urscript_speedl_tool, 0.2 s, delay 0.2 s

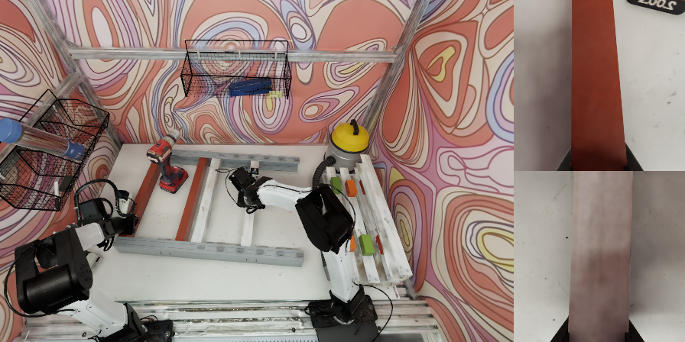R -13 831 530, -6 88 47, 99 10 -5, 35. L -449 837 449, 7 76 64, 100 -2 -9, 30. Camera 872, 1 77 63, 100 -1 0

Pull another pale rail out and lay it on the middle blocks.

speedl(in_tool([0.038, 0.010, -0.029, -0.10, 0.13, -0.06]), a=5) # right
rq_move(255) # right
speedl(in_tool([-0.029, -0.052, -0.013, 0.28, -0.13, -0.02]), a=5) # left
rq_move(255) # left
